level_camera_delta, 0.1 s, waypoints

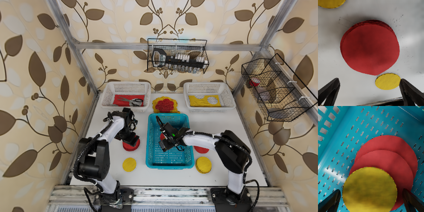R 63 875 391, -19 93 31, 85 0 53, 93. L -187 821 371, -2 100 -5, 91 0 -41, 92. Camera 900, 0 79 62, 100 0 0

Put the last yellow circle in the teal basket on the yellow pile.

R500500500500499501491 L500499500500500500501
